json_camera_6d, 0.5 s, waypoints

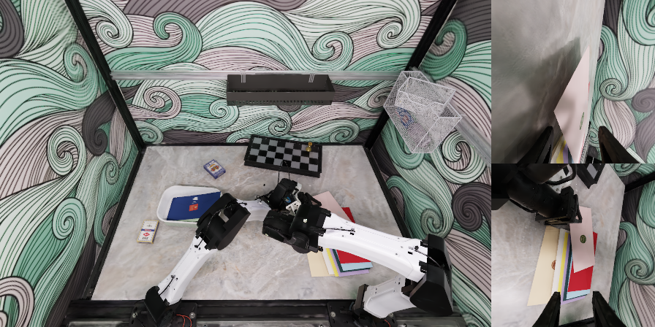R 206 190 742, 39 4 92, 78 -55 -30, 33. L 277 176 971, 92 16 35, 36 -64 -67, 47. Camera 884, 0 -65 -76
{"right": {"position": [0.206, 0.190, 0.742], "rotation": [-0.493, -0.835, 0.245, 0.779, -0.549, -0.302], "gripper": 0.033}, "left": {"position": [0.277, 0.176, 0.971], "rotation": [-0.116, -0.749, 0.653, 0.362, -0.644, -0.674], "gripper": 0.047}}

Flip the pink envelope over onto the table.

{"right": {"position": [0.206, 0.190, 0.742], "rotation": [-0.493, -0.835, 0.245, 0.779, -0.549, -0.303], "gripper": 0.034}, "left": {"position": [0.289, 0.149, 0.957], "rotation": [-0.151, -0.699, 0.699, 0.373, -0.695, -0.615], "gripper": 0.028}}
